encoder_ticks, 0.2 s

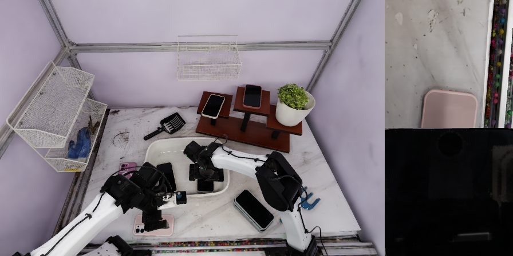R joints 47 123 91 -52 8 50, 308 -6 21, 17 -1 -99, -6 -100 0, 88. L joints -36 58 50 -67 18 46, 123 146 140, 1 -41 -91, -100 -7 2, 88. Camera -116 57 878, 64 -1 -77, -2 -100 0
2580,3443,3084,1460,2136,2615,88,1633,2703,2620,1285,2258,2571,88

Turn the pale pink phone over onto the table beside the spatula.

2578,3448,3089,1457,2132,2614,82,1638,2691,2771,1159,2398,2393,89
